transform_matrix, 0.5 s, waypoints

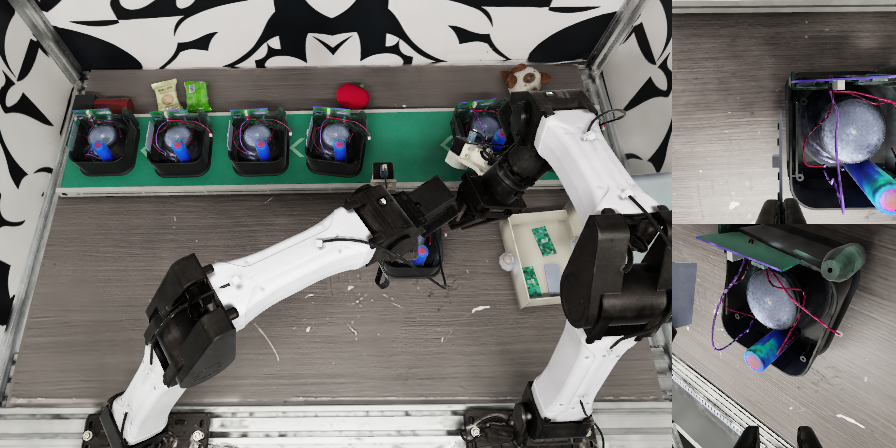R 318 -210 129, -23 48 -85, 20 -83 -52, 17. L 298 -79 108, 36 -1 -93, -1 -100 0, 1. Camera -17 -20 881, 41 2 -91, -1 -100 -2
right matrix: 0.953 0.196 -0.231 0.318 0.287 -0.830 0.478 -0.210 -0.098 -0.522 -0.847 0.129; gripper: 0.017
left matrix: 0.932 -0.014 0.363 0.298 -0.013 -1.000 -0.007 -0.079 0.363 0.002 -0.932 0.108; gripper: 0.001

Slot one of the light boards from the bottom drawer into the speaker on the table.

left matrix: 0.933 -0.007 0.360 0.301 -0.008 -1.000 0.001 -0.086 0.360 -0.004 -0.933 0.094; gripper: 0.000
